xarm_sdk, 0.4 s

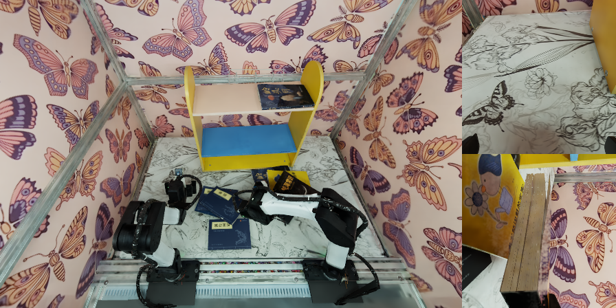R 258 -156 152, 68 -63 -37, 23 -29 93, 14. L 374 318 79, 90 16 -40, 13 -99 -11, 94. Camera -126 66 883, 64 1 -77, -1 -100 -2
right.set_servo_cartesian([258.2, -156.1, 152.1, 111.6, -3.0, 45.8])
right.set_gripper_position(124)
left.set_servo_cartesian([373.5, 318.3, 79.1, -165.1, -65.5, -6.3])
left.set_gripper_position(850)

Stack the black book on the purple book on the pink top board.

right.set_servo_cartesian([257.4, -155.1, 167.4, 109.2, -2.0, 47.4])
right.set_gripper_position(0)
left.set_servo_cartesian([373.6, 318.4, 79.3, -165.0, -65.5, -6.3])
